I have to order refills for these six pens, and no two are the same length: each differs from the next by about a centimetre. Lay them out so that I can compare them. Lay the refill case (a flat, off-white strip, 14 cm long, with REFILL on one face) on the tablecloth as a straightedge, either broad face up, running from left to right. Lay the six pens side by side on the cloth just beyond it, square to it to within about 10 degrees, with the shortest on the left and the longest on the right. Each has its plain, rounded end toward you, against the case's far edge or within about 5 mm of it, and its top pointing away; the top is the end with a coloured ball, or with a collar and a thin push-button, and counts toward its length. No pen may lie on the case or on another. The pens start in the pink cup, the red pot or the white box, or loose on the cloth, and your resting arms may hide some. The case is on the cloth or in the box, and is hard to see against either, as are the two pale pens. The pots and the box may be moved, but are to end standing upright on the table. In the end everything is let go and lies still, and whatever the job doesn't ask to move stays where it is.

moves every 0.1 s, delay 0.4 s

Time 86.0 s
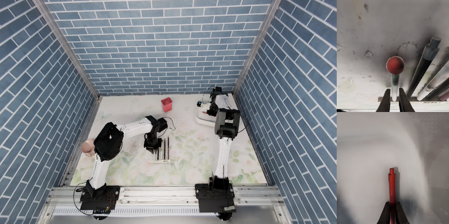C552 R572718413495597522539482590008 L472717337500596470600500501015

R501467498501501500500 L477449504504501500500
R500466497 L464452506507503499500
R500468494501501500500 L454464508508504500500
R500467494 L448481506507505501500
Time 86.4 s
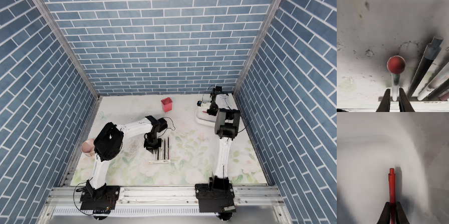C552 R572716413495597522539482590008 L472716337500595470600500501015

R500470495 L459493503504505503500
R498460495503501499500 L462495505506506501518
R496453494504502499500 L463494509508507500518
R494446491504502499500 L457492511510507499510
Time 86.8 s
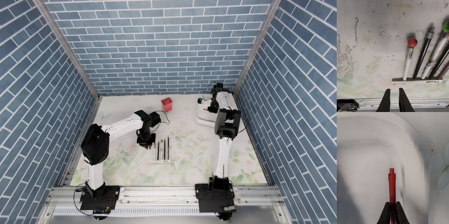C552 R572710414495597522539482590008 L462704340503597478600498502015

R494448493505502499500 L467491513510506498500
R485453486505505499500 L467493513510507498515
R477462478503508500500 L466494512510507499515
R469469471501510500500 L458495512510507499508
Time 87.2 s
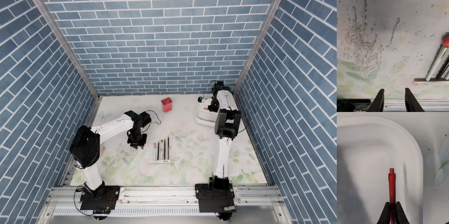C552 R572707413494597522540482590008 L451704340499598480600501500032

R476474479502509500500 L467494512510506499500
R478479480503511499500 L467492513510507499513
R479484479503513499500 L466491514511508499513
R475487474503514499500 L459491514511508499507
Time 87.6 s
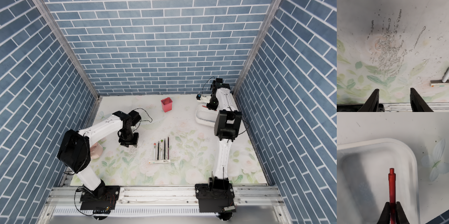C552 R566698409494597522543482589008 L437702342500599488600499497047

R479483482504512499500 L466491512510507500500
R477481484506512499500 L476481511510508500500
R477482483506514499500 L482472509510509500500
R474486475504515499500 L482463509511508500500
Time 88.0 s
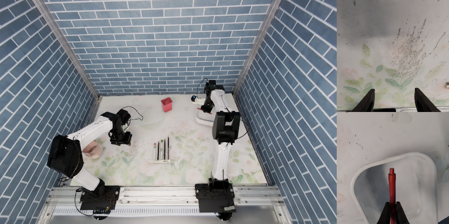C552 R558696403494598520549485586008 L428701345501600494600499495060

R481485482504512499500 L485468508509506500500
R480485483505513500500 L492477506506505500500
R480486482505514500500 L497489503502505501500
R475488475504516500500 L498493502501503501500
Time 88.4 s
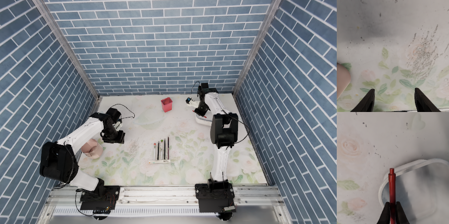C552 R546697395496598519557487581008 L417697347502600503600499491060

R480486482504512500500 L499493504502502500500
R479486483505512500500 L499493505502502500500
R479487481504514501500 L499494505
R475489475503516500500 L499496503
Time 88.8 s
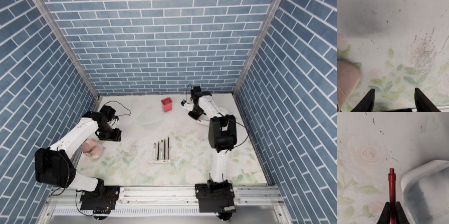C552 R537697389497598518565488575008 L415691348502600508599499488060

R481487481504512500500
R481487480504513500500
R482489479504514500500
R477490475503516500500
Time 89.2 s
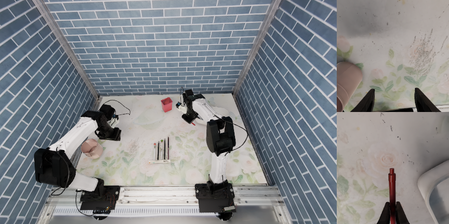C552 R528697383497598517571490569008 L415690349502600509599499486060

R483489480503512500500
R482489480503513500500
R483490478503515500500
R478490473503516500500
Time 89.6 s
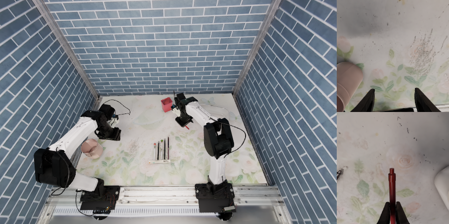C552 R518698376498599517578491562008 L414690349502600509599499486060

R484490478503512500500
R484489478503513500500
R484489479503515500500
R479490475503516500500
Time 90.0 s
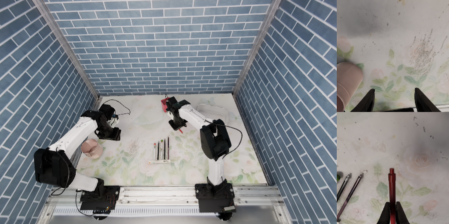C552 R508698370498599516583492555008 L414690349502600509599499486060

R484490481503512500500
R483491482503513500500
R481492483503514500500
R475492480503516501500
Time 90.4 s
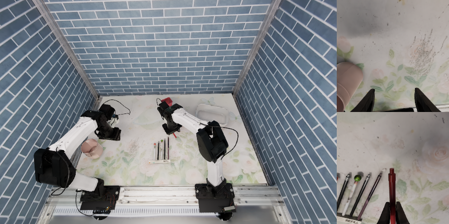C552 R499699363499599515588494547008 L414690349502600509599499486060

R480495485503512500500
R481498484502513499500
R481499484501514499500
R475498481501515499500
